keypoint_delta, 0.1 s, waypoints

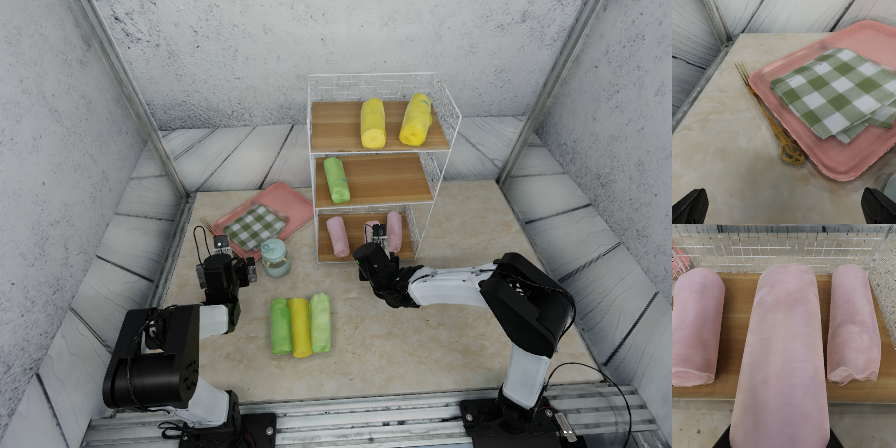R 104 751 516, -3 55 83, 100 0 3, 38. L -298 745 494, -26 44 86, 97 10 24, 93. Camera 830, 0 76 64, 100 0 0

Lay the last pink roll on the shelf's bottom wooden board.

R490512529540508496464508493 L500500500
